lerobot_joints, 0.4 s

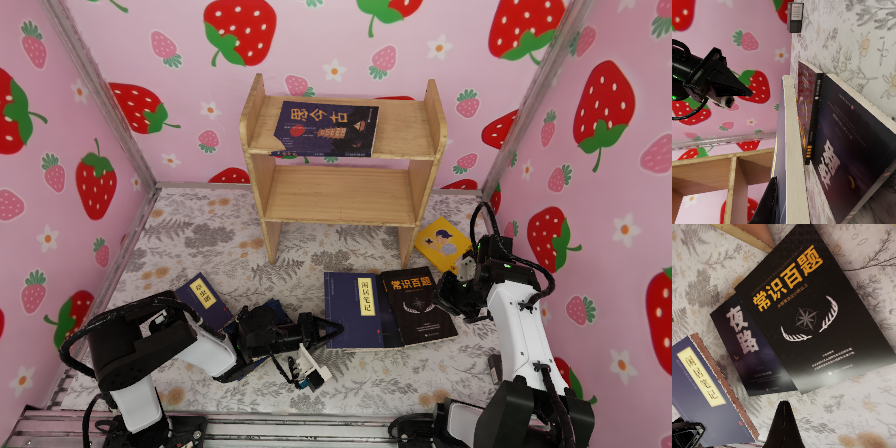R joints -13 71 56 -60 -24 15, 253 -297 151, 32 34 -88, -36 -82 -45, 0. L joints -55 105 26 67 20 96, 195 -72 112, 25 -95 -18, -2 18 -98, 7. Camera -120 -62 872, 64 0 -77, 1 -100 1
{"right_j1.pos": -13.3, "right_j2.pos": 71.1, "right_j3.pos": 56.1, "right_j4.pos": -60.3, "right_j5.pos": -23.9, "right_j6.pos": 15.1, "right_grip.pos": 0, "left_j1.pos": -54.6, "left_j2.pos": 104.8, "left_j3.pos": 26.1, "left_j4.pos": 67.5, "left_j5.pos": 19.9, "left_j6.pos": 96.0, "left_grip.pos": 8}

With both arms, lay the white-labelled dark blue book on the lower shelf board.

{"right_j1.pos": -13.3, "right_j2.pos": 71.1, "right_j3.pos": 56.4, "right_j4.pos": -60.2, "right_j5.pos": -23.8, "right_j6.pos": 15.4, "right_grip.pos": 0, "left_j1.pos": -54.7, "left_j2.pos": 104.6, "left_j3.pos": 26.8, "left_j4.pos": 65.9, "left_j5.pos": 19.2, "left_j6.pos": 95.9, "left_grip.pos": 0}
